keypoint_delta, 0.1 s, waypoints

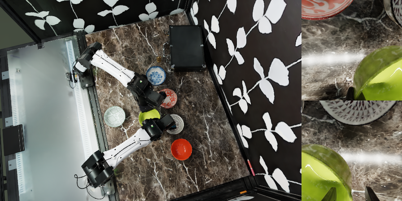R 3 1013 153, -5 97 24, 17 24 -95, 34. L -25 1020 254, 8 97 -23, 36 -24 -90, 4. Camera 1132, 0 96 28, 100 0 0

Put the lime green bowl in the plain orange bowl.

R498506500504508468492491533 L500500500499502504501500496
